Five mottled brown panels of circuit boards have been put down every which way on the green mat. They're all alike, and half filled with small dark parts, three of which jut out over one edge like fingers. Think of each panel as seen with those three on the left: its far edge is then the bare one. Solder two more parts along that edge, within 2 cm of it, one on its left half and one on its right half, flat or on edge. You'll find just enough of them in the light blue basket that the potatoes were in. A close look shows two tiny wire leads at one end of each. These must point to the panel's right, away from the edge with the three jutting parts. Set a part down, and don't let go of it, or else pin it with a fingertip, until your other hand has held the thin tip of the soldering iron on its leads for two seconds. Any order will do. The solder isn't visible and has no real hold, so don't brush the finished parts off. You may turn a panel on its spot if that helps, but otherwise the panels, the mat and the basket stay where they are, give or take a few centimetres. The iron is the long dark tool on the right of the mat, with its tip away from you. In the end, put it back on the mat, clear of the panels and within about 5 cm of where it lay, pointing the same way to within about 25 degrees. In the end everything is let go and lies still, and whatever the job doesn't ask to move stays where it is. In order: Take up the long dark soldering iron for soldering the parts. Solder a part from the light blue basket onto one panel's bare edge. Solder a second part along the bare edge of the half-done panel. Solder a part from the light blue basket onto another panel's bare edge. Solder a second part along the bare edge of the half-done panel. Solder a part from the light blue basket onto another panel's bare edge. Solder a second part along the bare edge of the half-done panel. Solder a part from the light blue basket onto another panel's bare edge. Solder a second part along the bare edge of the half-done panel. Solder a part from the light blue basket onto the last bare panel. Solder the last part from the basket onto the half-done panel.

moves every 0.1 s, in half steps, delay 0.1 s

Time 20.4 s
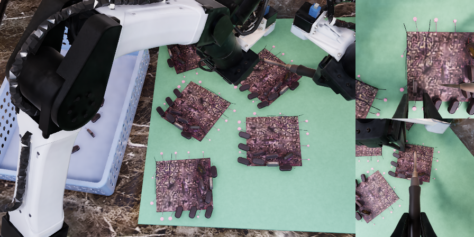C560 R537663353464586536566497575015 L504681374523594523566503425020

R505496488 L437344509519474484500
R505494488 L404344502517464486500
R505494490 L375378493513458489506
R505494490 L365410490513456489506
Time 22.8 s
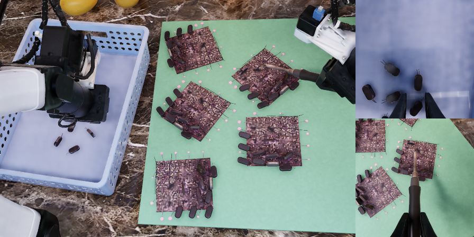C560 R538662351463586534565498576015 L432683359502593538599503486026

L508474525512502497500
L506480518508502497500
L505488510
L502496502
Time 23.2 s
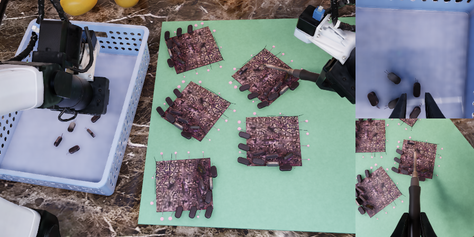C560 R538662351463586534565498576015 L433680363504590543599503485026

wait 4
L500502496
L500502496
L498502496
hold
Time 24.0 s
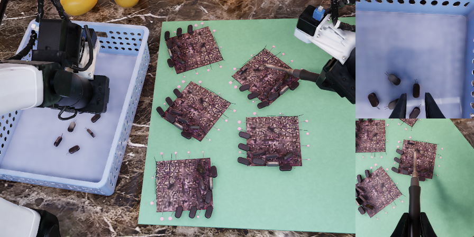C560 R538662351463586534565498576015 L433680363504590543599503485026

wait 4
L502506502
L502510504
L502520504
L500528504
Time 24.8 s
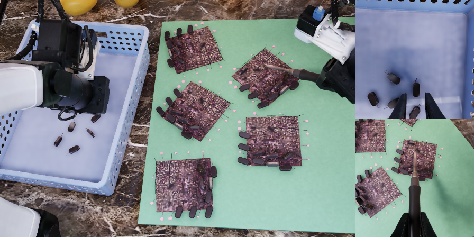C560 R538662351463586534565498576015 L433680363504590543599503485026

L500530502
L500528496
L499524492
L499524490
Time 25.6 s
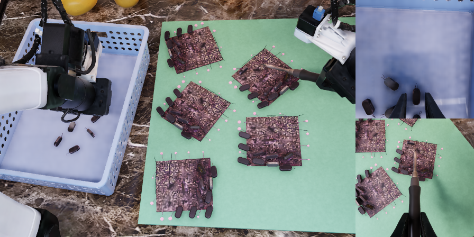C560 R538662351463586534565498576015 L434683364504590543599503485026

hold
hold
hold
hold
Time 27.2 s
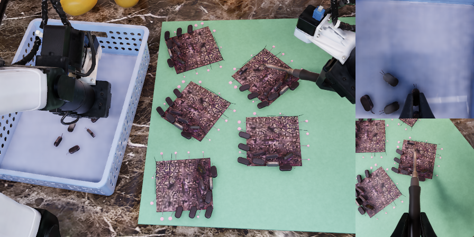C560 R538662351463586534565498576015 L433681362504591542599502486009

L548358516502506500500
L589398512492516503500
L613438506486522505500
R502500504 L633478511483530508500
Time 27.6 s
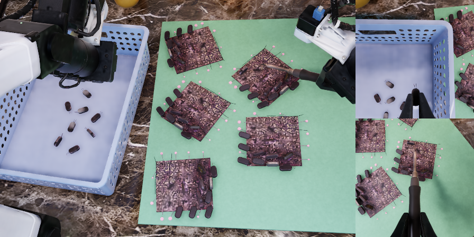C560 R538662351463586534565498576015 L445660369509588547598501478009

R505500508 L638500518483534510500
R512500519 L641502526487536509500
R517500529498500498490 L643496534493538507500
R520500540 L648490535495540506500
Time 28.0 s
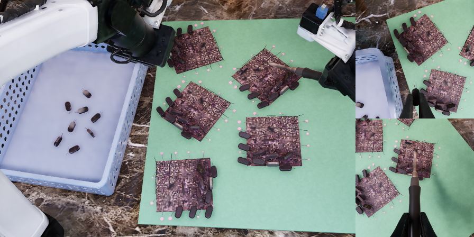C560 R540662353463586535566498575015 L470660373515592537591502459009

R520506542494498499490 L650490535495542506500
R519516536490496501490 L649506533493544507500
R515522533488494501490 L647522527491546507500
R504528520490494503490 L622558518491544509500
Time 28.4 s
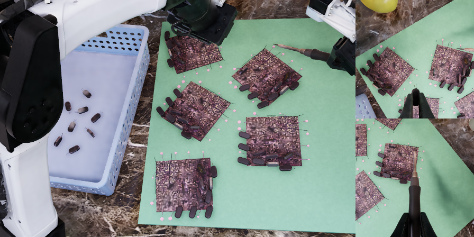C560 R544662361466586537568496573015 L497660381521592533581503441009

R495530510490492503490 L601586509491540509500
R486530501492494503490 L556598499491530509500
R484528503494494503490 L530592497495520506500
R484522503496496504490 L514556501498512502500
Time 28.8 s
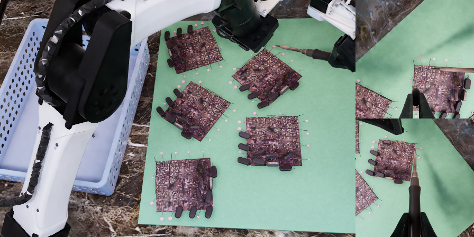C560 R546665363466588534567497574015 L512674383522594525570503428009

R488520501496496504490 L512528505504510498500
R488518499494496505490 L510514505502508498500
R490520495494496503490 L506512501500506498500
R489520493492496503490 L504510500
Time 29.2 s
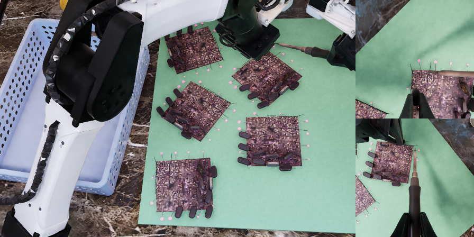C560 R545665365466587535567497574015 L513678384523594525568503427009

R489518493494496503490 L504510498
R489518493492496503490 L502512498
R491514493494496503490 L502512496
R491508493 L500512498
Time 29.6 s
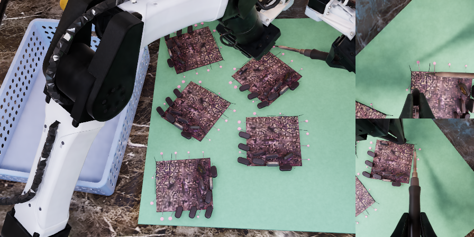C560 R545667365465587534567498574015 L514678384524594525567503426009

R494502495 L500510498
R495502494 L500506498
R498502496
hold
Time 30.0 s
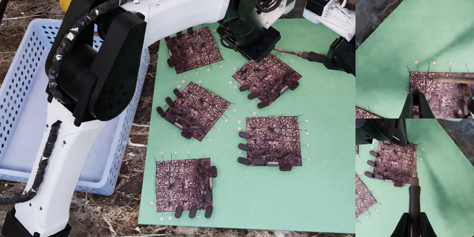C560 R544667364464587533566499575015 L514680384524594523566502425009

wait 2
L500500500
L502502500
R500504498 L502510500
R498504498 L502516502
R496506500 L502520502
R496506502 L500522500
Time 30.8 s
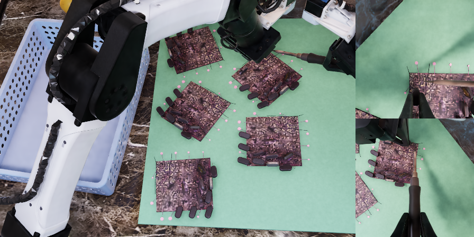C560 R544668364464587532566500575015 L514681384524594524566502425009

R496506504 L500516500
R496506504 L500512500
R499506506 L500508502
R501504506 L500508500
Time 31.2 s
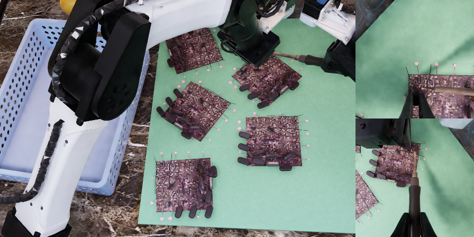C560 R543669363463588531565500576015 L514683384524594523566502425009

R503504506 L500506500
R503502506 L500506498
R503502506 L500506500
R503502506 L498506500
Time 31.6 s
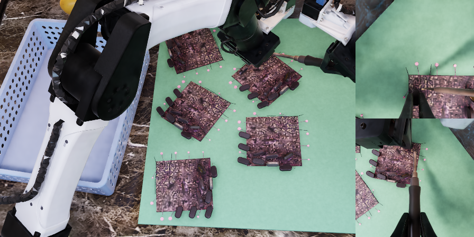C560 R543669363463587532565500576015 L514683384524594524566502425009

R502502504 L500506500
L498506500
L500506500
L500506500
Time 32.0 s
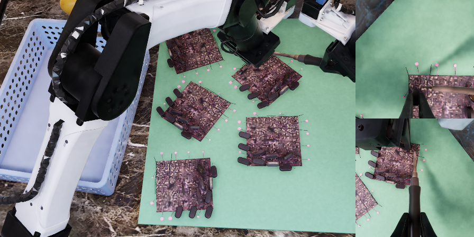C560 R543669364463587532565500576015 L514683384524594524566502425009

L498506500
L500506500
L500506500
L500506500
L498506500
R498502500 L498504500
R496504500 L498500498
R492508503
R488512503
R488510503
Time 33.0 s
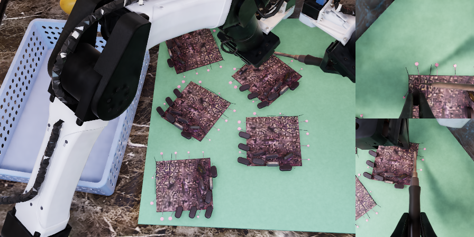C560 R543670364464588532566499575015 L514683384524594524566502425009

R490508501
R494502503
R494500503
R496500500
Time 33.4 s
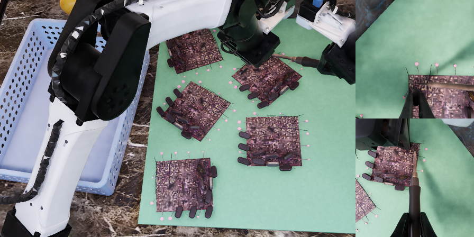C560 R542671364464588532566500575015 L514683384524594524566502425009

R496500500
hold
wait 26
R502492498 L500490502502500500509
R506484495502500502490 L502480504502500500509
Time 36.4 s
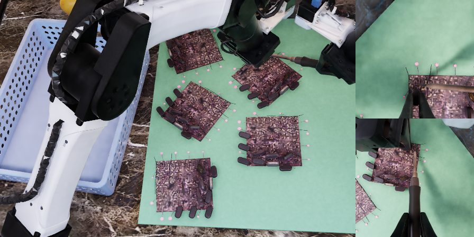C560 R541671364464588532566499575015 L514683384524594524566502425010

R515468489504500502490 L505470506504500498512
R524454480 L505458508506500495506
R530448471 L507440509507500493506
R533450467 L509424511511500491500
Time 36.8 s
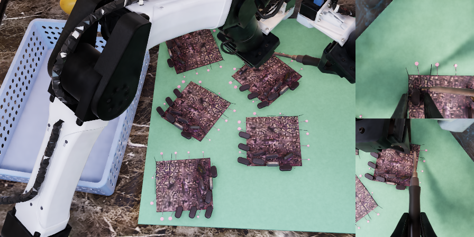C560 R542668364464587534566498575015 L514684383524594524566502425023

R525468468 L511404511513500489500
R518484470 L511384513517500486500
R510492475 L490362503515502489500
R506494479 L467350489511502491500
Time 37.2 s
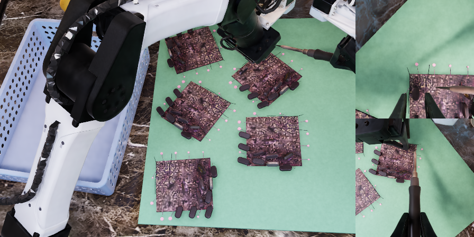C560 R546664362464587535566497575015 L514678384526593526566503425025

R505492484 L420360463504504498500
R505490488 L381378442498506504500
R505488488 L351416429493506509500
R505488488 L345444425491508511500
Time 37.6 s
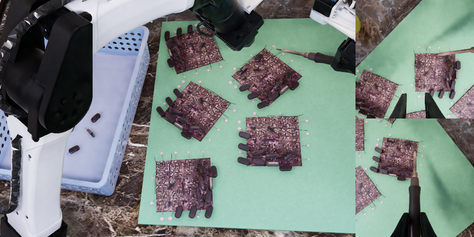C560 R546664361464587534566498575015 L503662379528592527565503424025

R503490490 L346464419491510511500
R501494494 L352472418491512511500
L354470418493514511500
L355468420495514508500
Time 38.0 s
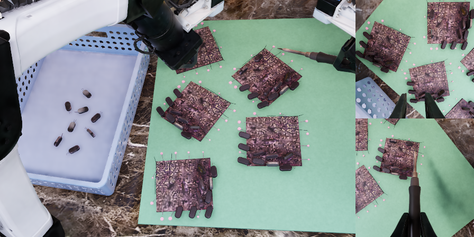C560 R547662359463587534566498575015 L477659367521596521564503423025

L354476418495516508500
L354484416493516511500
L356518414491516511500
L358548412491518511500
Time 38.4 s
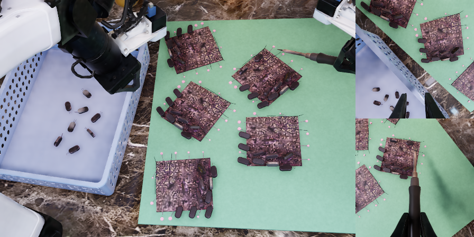C560 R547662359463587534566499576015 L453659356517597517562503422025

L364578413491518511500
L375588424495520508500
L414572455502520504500
L444556481508520503500
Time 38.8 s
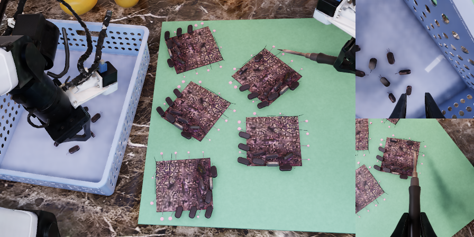C560 R547662359463587534566499576015 L429675340511599506561498421025

L476526506512518501500
L491510515512514501500
L495498514508508499500
L499492508504504500500
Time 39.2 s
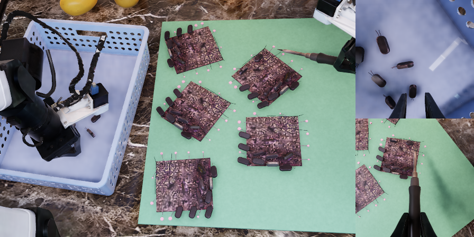C560 R547662359463587534566499576015 L424681339510599509555502417025

L498492502
L500490498
L500490498
L500490498
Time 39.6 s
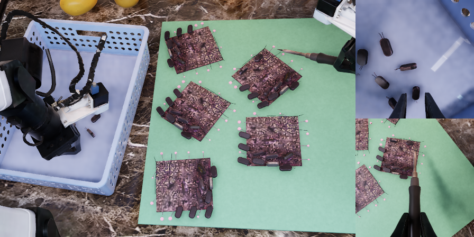C560 R547662359463587534566499576015 L424681340510599510554503416025

L500490498
L500490500
L500490504
L503492506
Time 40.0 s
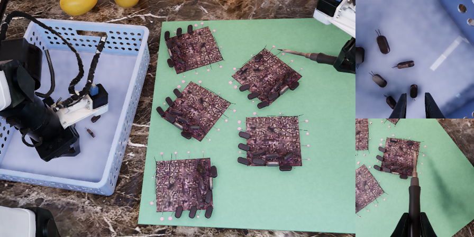C560 R547662359463587534566499576015 L424681339510599509554502416025

L502496504
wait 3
L500504502500496500500
L500510504500490500500
L500520504500488500500
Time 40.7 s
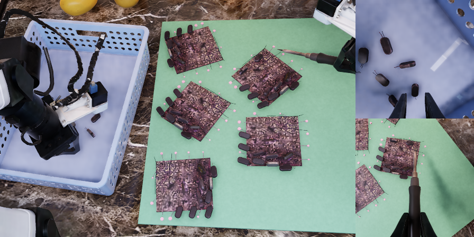C560 R547662359463587534566499576015 L424680339511599510554502416025

L500528504500486500500
L500530500500490500500
L499530494498492500500
L499522494
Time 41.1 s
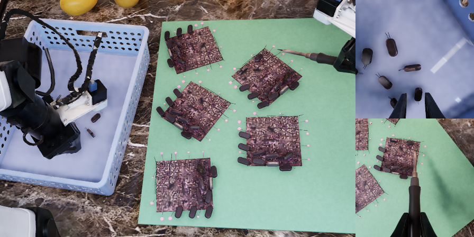C560 R547662359463587534566499576015 L424682340511599512558503419025

L499520494
L499518492
L501518490
L501518488494498501500
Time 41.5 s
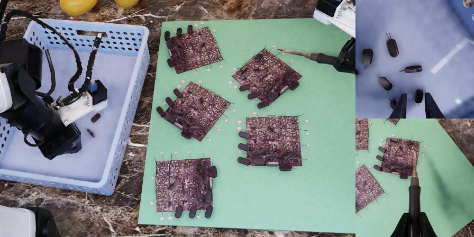C560 R547662359463587534566499576015 L424682341511599513559504419025

L501518488494498501500
L499514490
L500508496
hold
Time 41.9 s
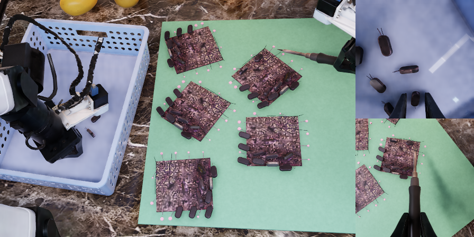C560 R547662359463587534566499576015 L424684339511599510559502420025

hold
hold
hold
hold
L500500498500500500482
